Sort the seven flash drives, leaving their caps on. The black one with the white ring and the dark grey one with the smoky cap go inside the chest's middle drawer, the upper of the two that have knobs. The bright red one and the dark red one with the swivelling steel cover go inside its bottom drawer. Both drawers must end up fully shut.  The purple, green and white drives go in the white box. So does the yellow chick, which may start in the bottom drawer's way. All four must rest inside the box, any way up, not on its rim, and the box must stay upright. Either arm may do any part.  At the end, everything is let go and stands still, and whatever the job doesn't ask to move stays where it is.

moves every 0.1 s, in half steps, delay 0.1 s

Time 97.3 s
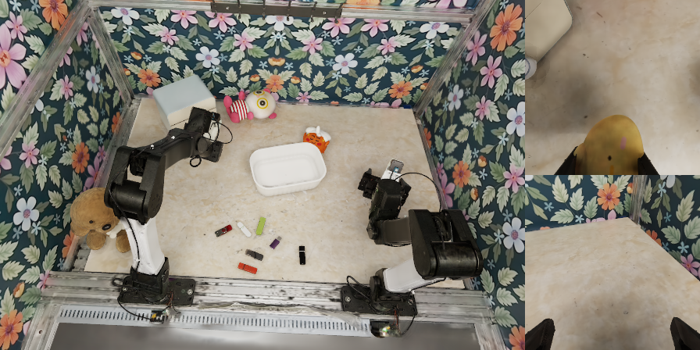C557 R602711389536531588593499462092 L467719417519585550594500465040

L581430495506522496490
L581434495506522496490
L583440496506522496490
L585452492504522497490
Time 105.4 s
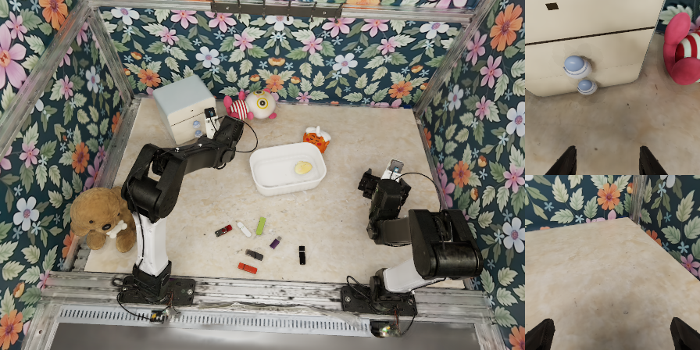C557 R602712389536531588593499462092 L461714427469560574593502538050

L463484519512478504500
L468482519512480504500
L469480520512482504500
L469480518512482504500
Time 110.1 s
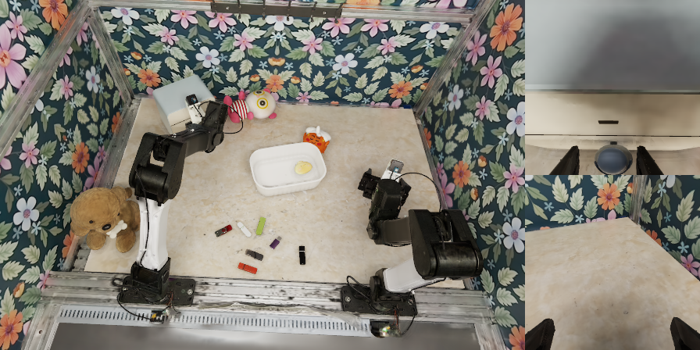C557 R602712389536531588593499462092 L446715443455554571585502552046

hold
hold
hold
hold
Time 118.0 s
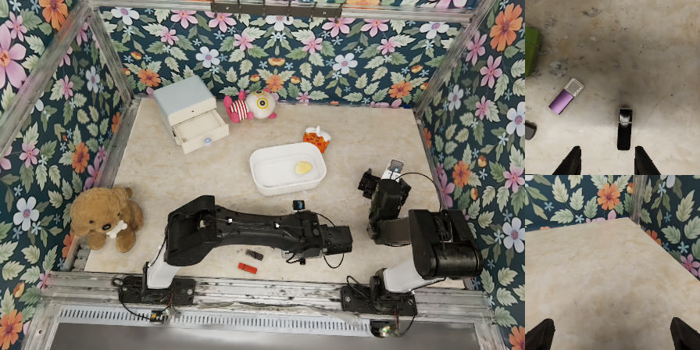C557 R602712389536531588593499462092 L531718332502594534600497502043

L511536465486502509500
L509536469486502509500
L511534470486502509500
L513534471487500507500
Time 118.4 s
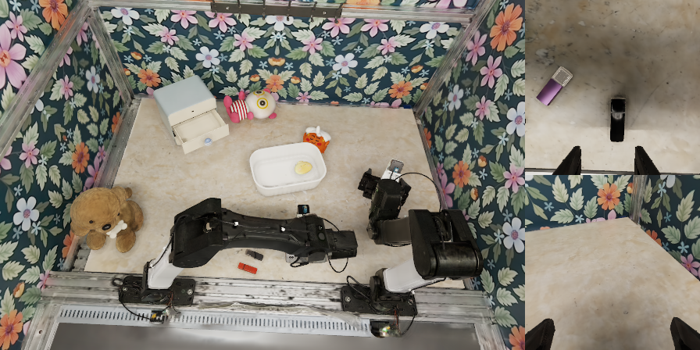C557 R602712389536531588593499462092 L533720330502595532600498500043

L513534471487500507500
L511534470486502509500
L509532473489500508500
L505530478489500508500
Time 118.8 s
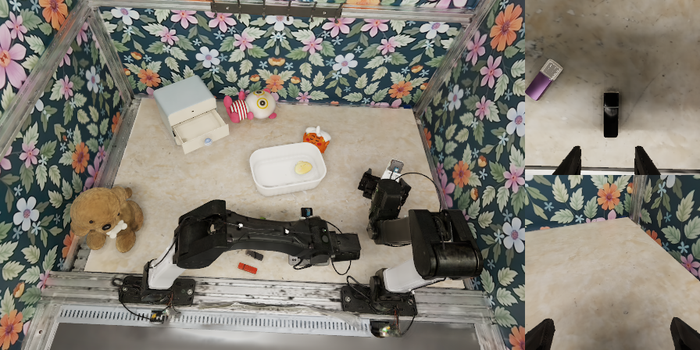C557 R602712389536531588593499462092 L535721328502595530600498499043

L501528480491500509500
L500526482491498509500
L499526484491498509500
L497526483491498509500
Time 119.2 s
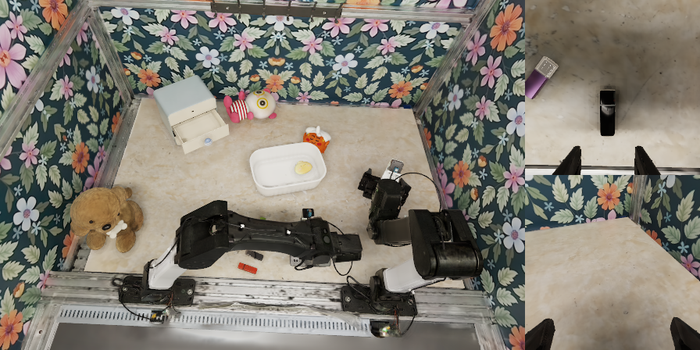C557 R602712389536531588593499462092 L536722328502596529600498499043

L495524484494500508500
L495514488495500504500
L498504495
hold
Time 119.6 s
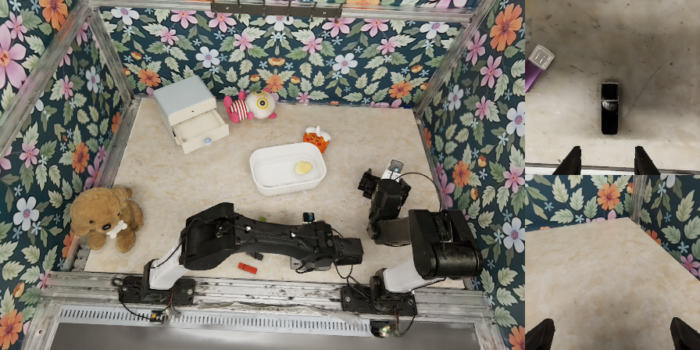C557 R602712389536531588593499462092 L535725326499597526600501499043

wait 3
L501512516
L501522525
L502530530
L501532528
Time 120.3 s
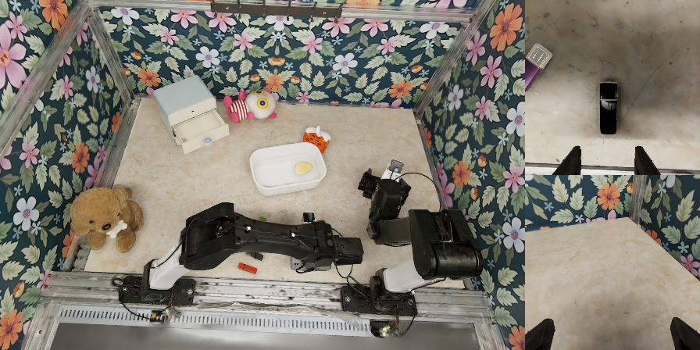C557 R602712389536531588593499462092 L536725327500597526600501499043

L498536521501504503500
L499534511
L498534508
L500532509
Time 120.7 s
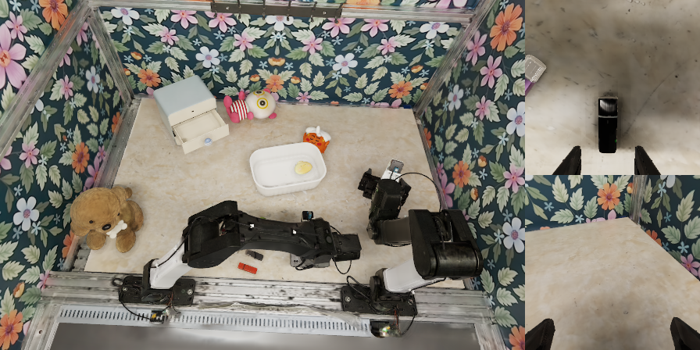C557 R602712389536531588593499462092 L536729329499597526600501499043

L500532509
L500532509
L497528510
L497522510
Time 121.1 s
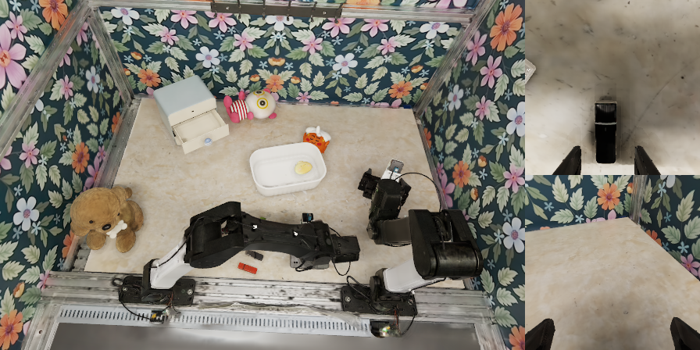C557 R602712389536531588593499462092 L536732329499597526600502498043

L498516508
L498514508
L496514507
L496512507
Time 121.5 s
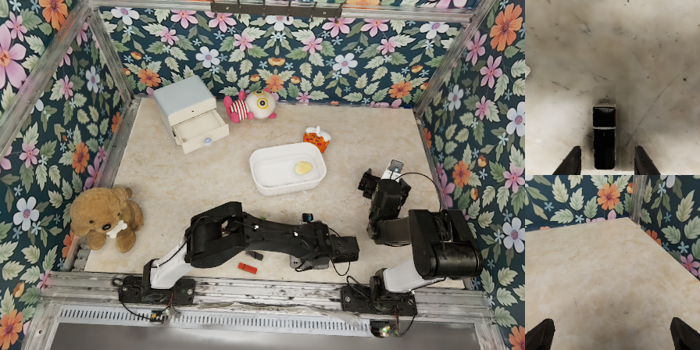C557 R602712389536531588593499462092 L536733329499597526600501498043

L497508505
hold
hold
hold
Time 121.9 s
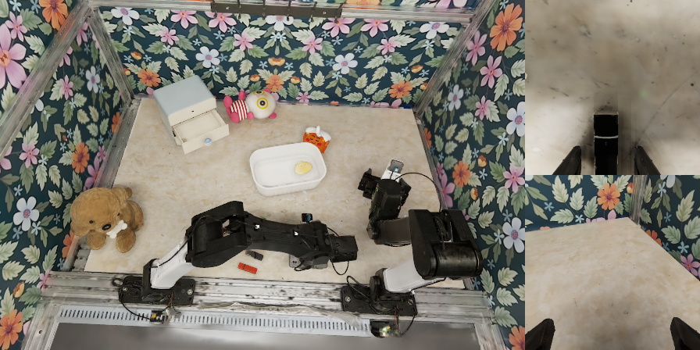C557 R602712389536531588593499462092 L536734330499597526600502498043

hold
hold
L498500499500500500465
L498502499500500500465
L500502500500500500482
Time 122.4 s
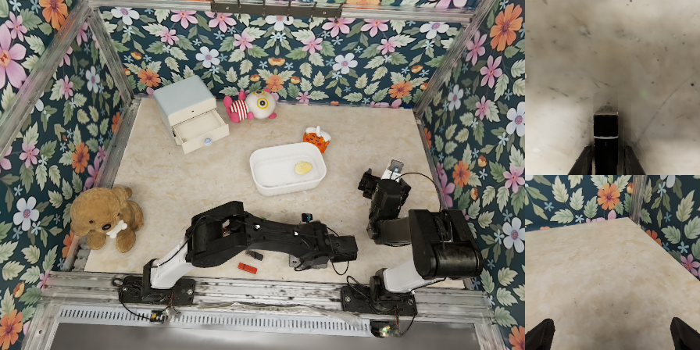C557 R602712389536531588593499462092 L535734330499597526600502498016

L500500500500500500492
L496476503500504500492
L495450506499508502492
L484428519498512504490
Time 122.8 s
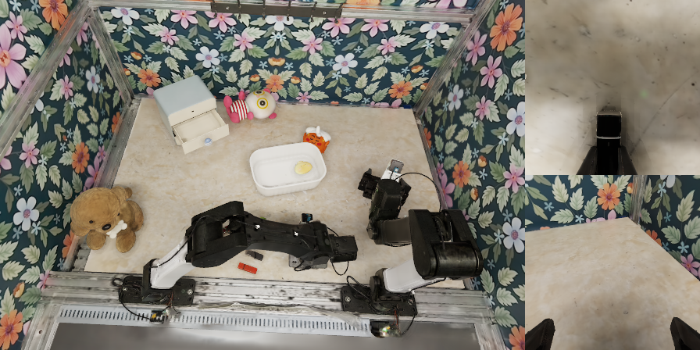C557 R602712389536531588593499462092 L535734330498597526600503496016

L473406531498516504490
L467394542497518501490
L464390544496520498490
L461400545496522498490
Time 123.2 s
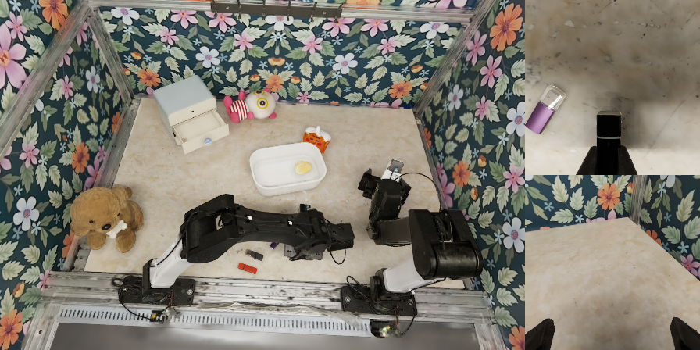C557 R602712389536531588593499462092 L530725337495597525599507490016

L457410545496524500490
L452420545496524500490
L449426546496524503490
L445430546496524503490
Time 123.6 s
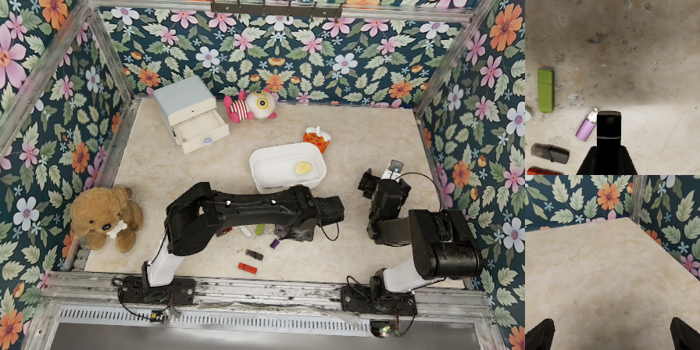C557 R602712389536531588593499462092 L523716346496597524598508482017

L443432545496524503490
L443432545496524503490
L444432543496524503490
L446432544497524501490
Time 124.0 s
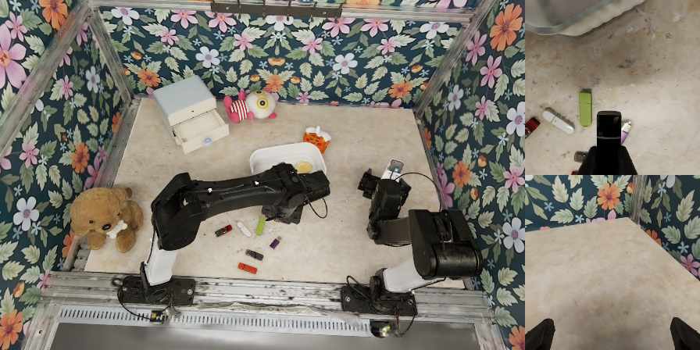C557 R602712389536531588593499462092 L514709355494597523596512473017

L449430546498526499490
L453426548499526497490
L456422551500526496490
L456424551502526496490
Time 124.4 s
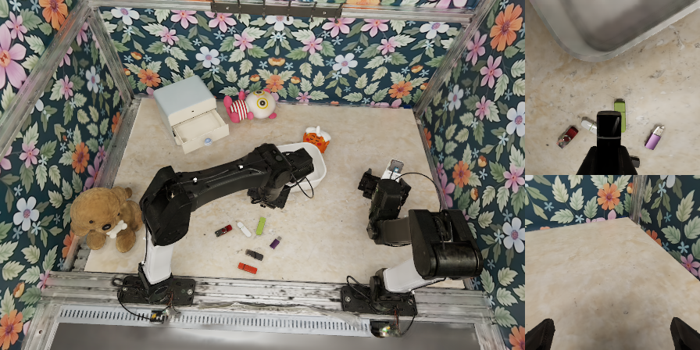C557 R602712389536531588593499462092 L505704365492597521592515465017

L454428550502526496490
L452432550502526496490
L451432551502526496490
L453434552504526497490
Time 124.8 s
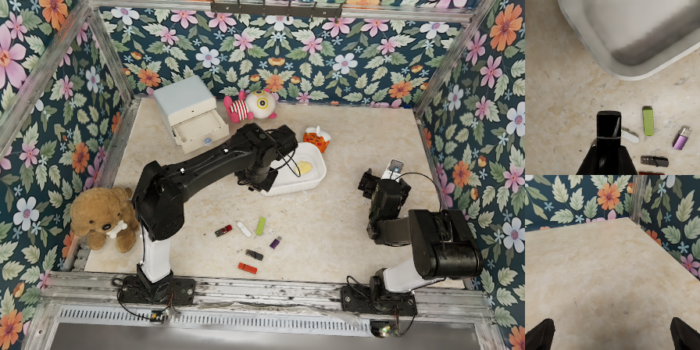C557 R602712389536531588593499462092 L496699375491597521588517457017

L452434554504526497490
L453440552504526497490
L452446554504526497490
L454456555503528499490
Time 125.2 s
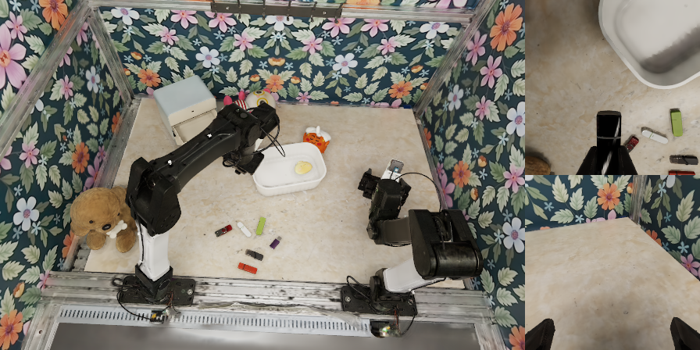C557 R602712389536531588593499462092 L486692385492597522584519449017

L455462558503528499490
L456470560502528501490
L456476560502528501490
L456480563502528501490
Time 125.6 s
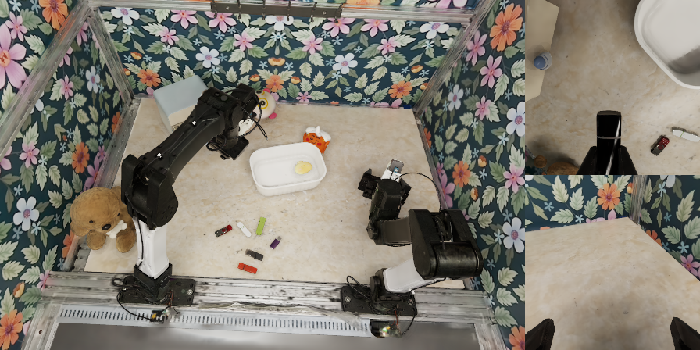C557 R602712389536531588593499462092 L476689394491597523578521441017

L456480563503526499490
L458482564503526499490
L458484564503526499490
L460488565504528500490
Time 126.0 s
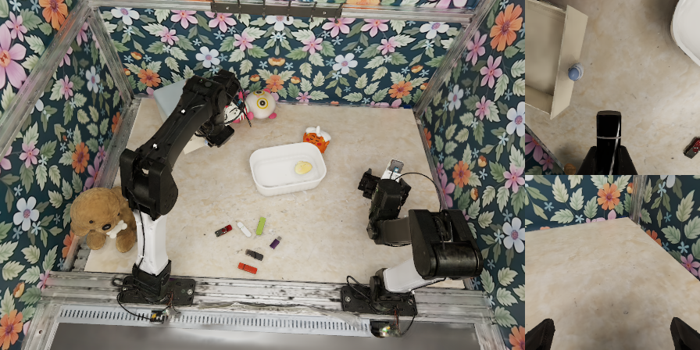C557 R602712389536531588593499462092 L466689405491597523572523435017

L461490563504528500490
L461494563505528498490
L462494566505526498490
L464498565508526497490
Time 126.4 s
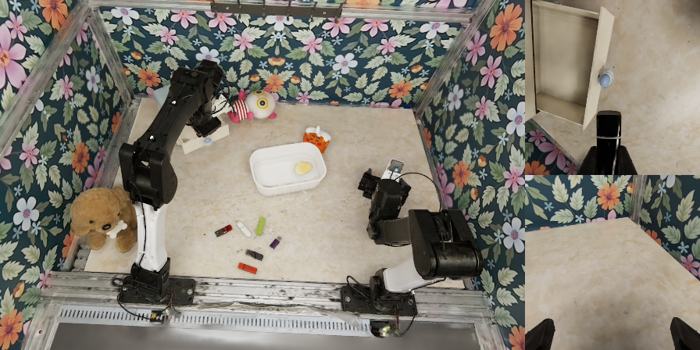C557 R602712389536531588593499462092 L457690414490597523565524427017

L466502566508528497490
L471510561510528498490
L472512567512528499490
L478520565513528497490
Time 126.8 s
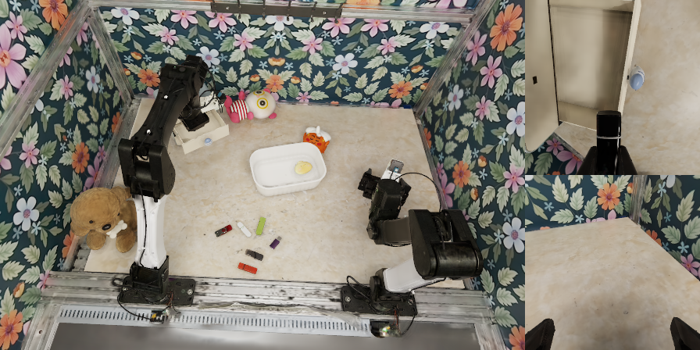C557 R602712389536531588593499462092 L449695421490597523556525421017

L481524562513528497490
L489532557515528497490
L495538549515526497490
L504530536512520495490
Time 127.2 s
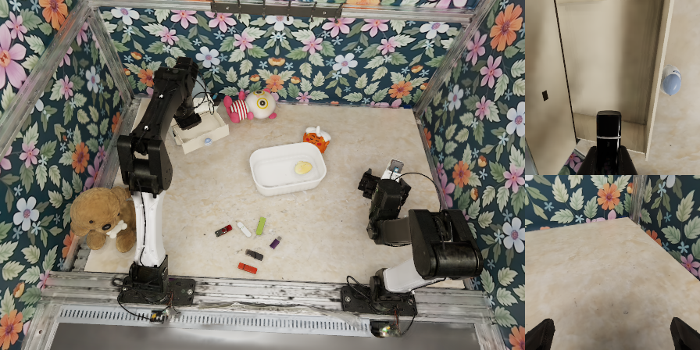C557 R602712389536531588593499462092 L443703427491597524547526415017

L511516535514518494490
L514510534517514493490
L514518525514512494490
L511508522513510493490
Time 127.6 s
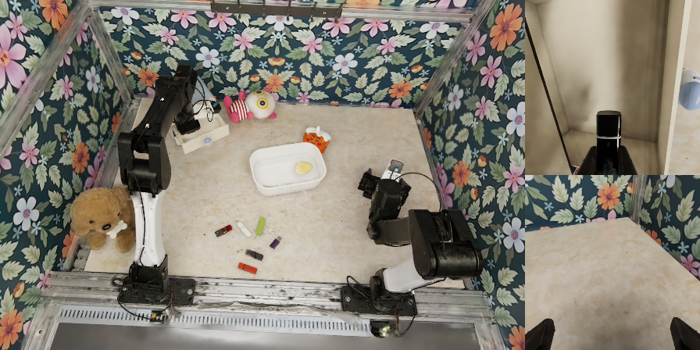C557 R602712389536531588593499462092 L443710428492596525541526412017

L512492524515506492490
L513484527518504491490
L514488521515504492490
L513488518514502491490
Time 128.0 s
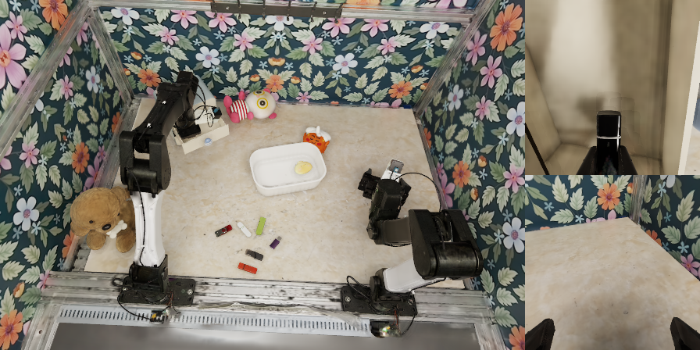C557 R602712389536531588593499462092 L443715429492596526539527412017

L513484518514502491490
L512480520514502491490
L513476518514502491490
L514472516514502491490
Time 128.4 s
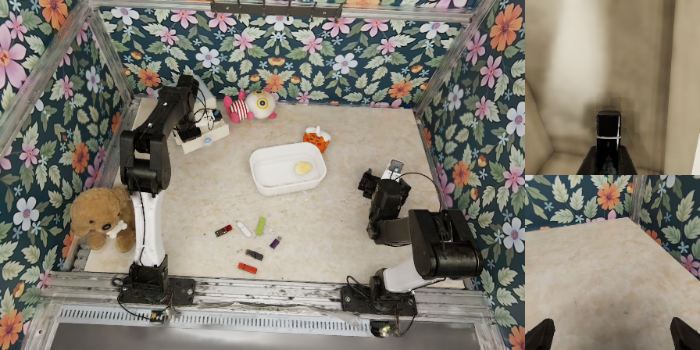C557 R602712389536531588593499462092 L443716429492596526539527412017

L512472515511502492490
L513470514511502492490
L512468515511502492490
L512470515511502492490
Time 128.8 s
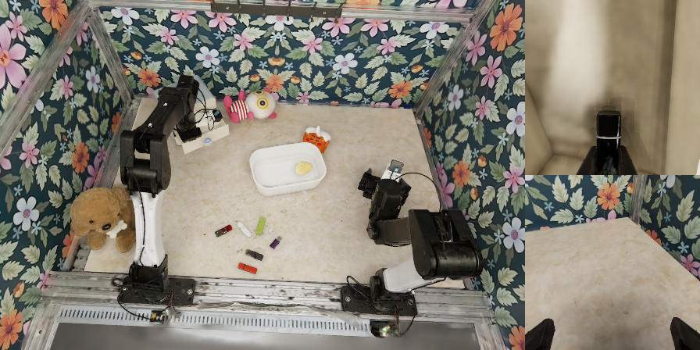C557 R602712389536531588593499462092 L443717429493596527539527412017

L509470514512502495490
L505470512511500497490
L503474508508500497490
L500486504
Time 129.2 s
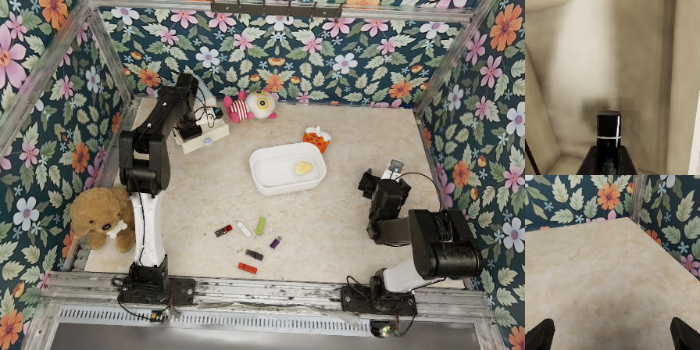C557 R602712389536531588593499462092 L444713431496595531539530413017

hold
L498504499
L500504500
L500504500
L500504500
L498506499
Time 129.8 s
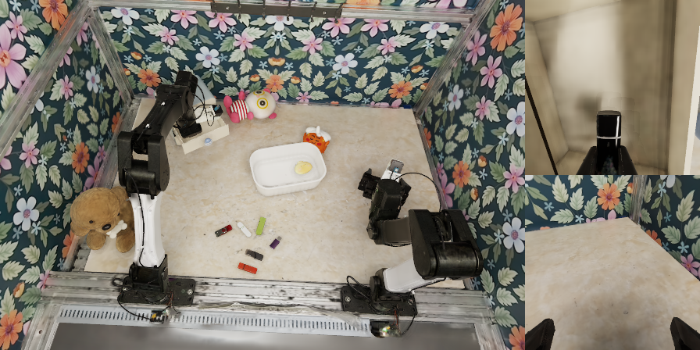C557 R602712389536531588593499462092 L445712431496595532539531413017

L499506497
L499506497
L499506497
L499506497
L499504497
L499500497
L499500497497500501514
L499498497497500501514
L501474494497504501512
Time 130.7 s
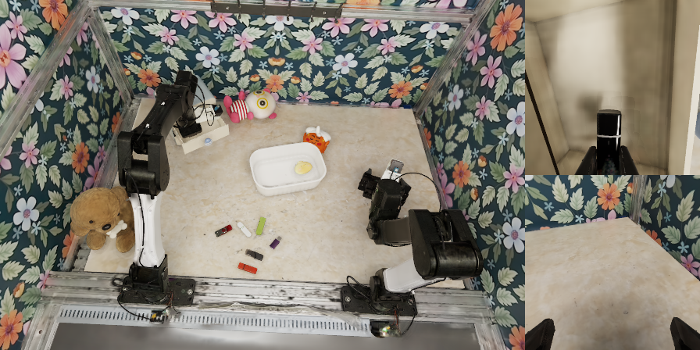C557 R602712389536531588593499462092 L445712431496595532539531413029

L502452487496506498500
L508434475495512497500
L514428460491516495500
L522434439488520494500
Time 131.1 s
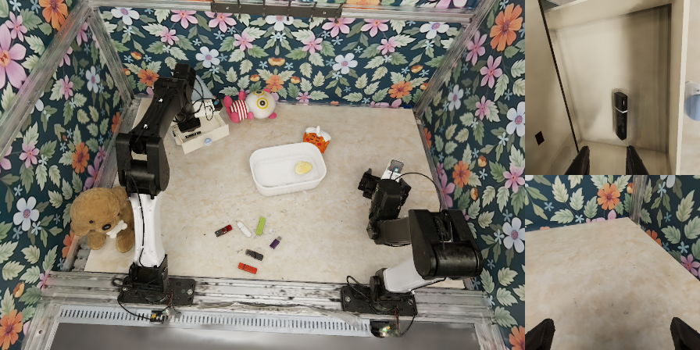C557 R602712389536531588593499462092 L445704431498595532536531412030

L529432425488522492500
L537438415488524492500
L544448410490524493500
L549470404488524492500
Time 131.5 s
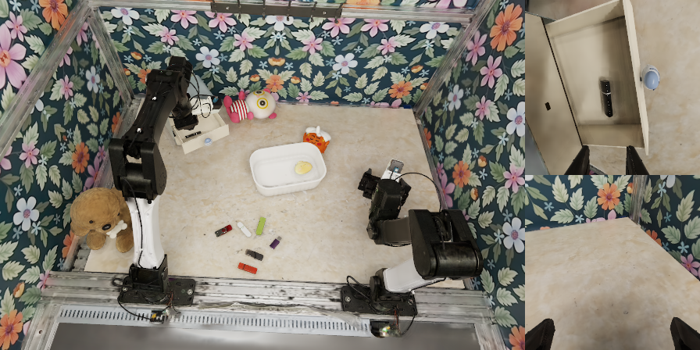C557 R602712389536531588593499462092 L447693422504595530529528408030

L556490400486524493500
L557498403486522493500
L554502408488522494500
L554504408489520495500
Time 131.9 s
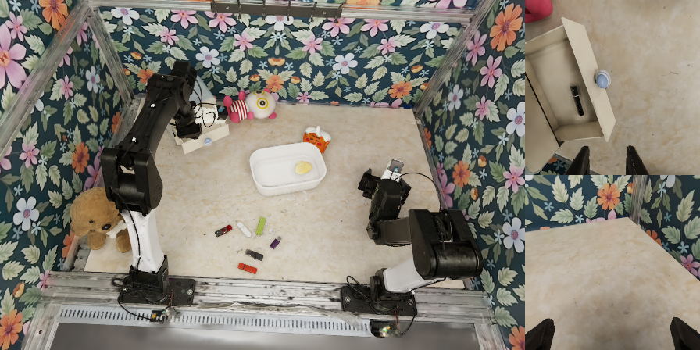C557 R602712389536531588593499462092 L455692409509597524520522405030

L553506410490520493500
L552508412492518494500
L552510416492518494500
L551512418492518494505
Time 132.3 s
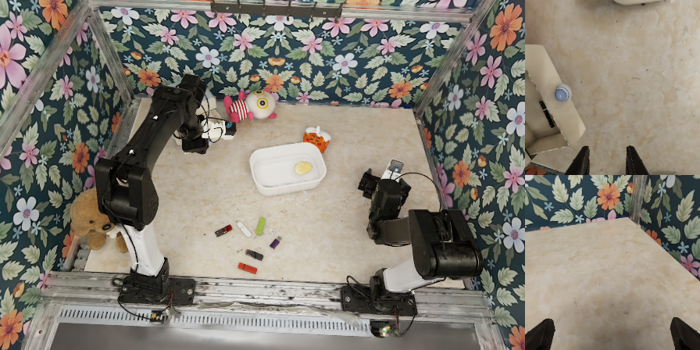C557 R602712389536531588593499462092 L462692395512597519511518402030

L553516419493518492505
L551518418493516492500
L549520417493516492500
L550520420492514494500
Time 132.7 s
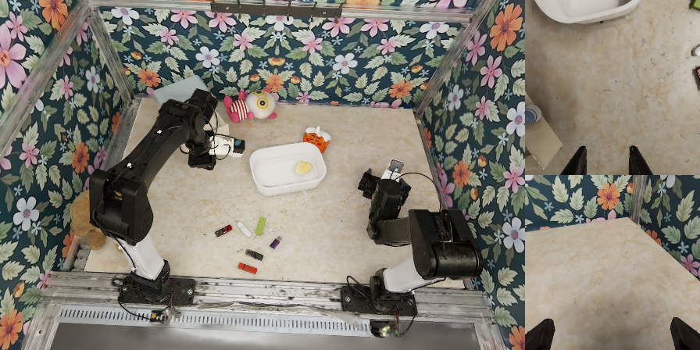C557 R602712389536531588593499462092 L469695383516598514501514401034

L547524421492514494500
L547526421492512494500
L546530420492512494500
L546528420492512494500
